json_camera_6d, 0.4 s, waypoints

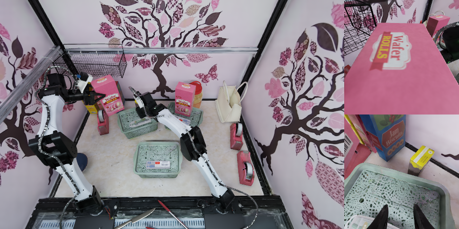R -199 -33 966, -53 -7 84, 75 -51 43, 35. L -379 -117 807, 75 -21 63, 61 61 -51, 61. Camera 891, 0 -64 -77
{"right": {"position": [-0.199, -0.033, 0.966], "rotation": [-0.400, -0.858, -0.322, 0.745, -0.509, 0.431], "gripper": 0.035}, "left": {"position": [-0.379, -0.117, 0.807], "rotation": [0.279, -0.763, -0.583, 0.605, 0.611, -0.510], "gripper": 0.061}}

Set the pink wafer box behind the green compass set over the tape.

{"right": {"position": [-0.142, -0.018, 0.948], "rotation": [-0.389, -0.903, -0.184, 0.796, -0.430, 0.426], "gripper": 0.036}, "left": {"position": [-0.338, -0.131, 0.819], "rotation": [0.295, -0.747, -0.596, 0.548, 0.643, -0.535], "gripper": 0.021}}
